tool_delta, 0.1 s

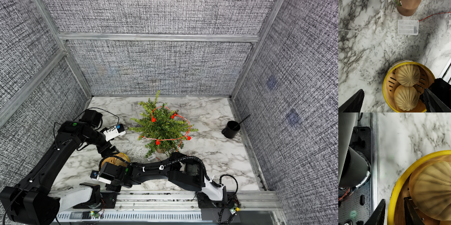R -293 812 212, -61 79 7, 8 -3 100, 27. L -269 682 350, 36 91 19, 51 -2 -86, 85. Camera 860, 1 77 64, 100 -1 0

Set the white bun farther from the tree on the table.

R504498453501501500501 L500500500500500500499
